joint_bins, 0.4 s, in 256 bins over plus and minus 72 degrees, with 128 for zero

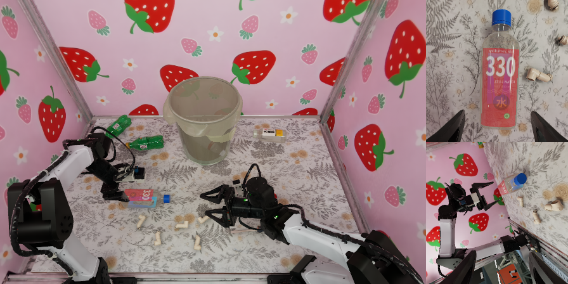R joints 39 67 25 21 -35 97, 199 -20 166, 23 93 -29, -39 -18 -90, 66. L joints 3 98 72 -66 20 94, 295 264 97, -1 -35 -94, -100 0 1, 77. Camera -146 -43 875, 64 0 -76, -1 -100 -1

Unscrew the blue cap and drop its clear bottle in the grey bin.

128 128 128 128 128 128 178 124 131 117 143 128 125 208
